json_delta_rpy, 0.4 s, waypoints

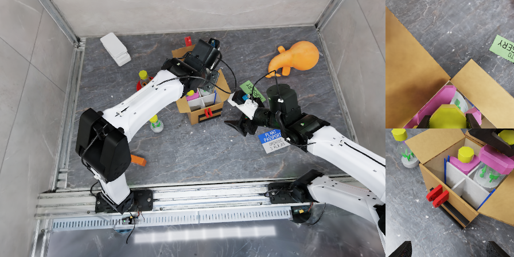R 259 -85 150, 42 69 -59, 87 -49 4, 74. L 391 -5 172, 51 -28 -81, -48 -87 0, 31. Camera -21 53 804, 34 0 -94, -5 -100 -2

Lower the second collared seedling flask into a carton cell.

{"right": {"rotation": {"roll": 0.0, "pitch": 0.1, "yaw": 0.0}, "grip": 0.79}, "left": {"position": {"x": -2.6, "y": -0.7, "z": -14.0}, "rotation": {"roll": -0.4, "pitch": -0.2, "yaw": 0.0}, "grip": 0.00}}
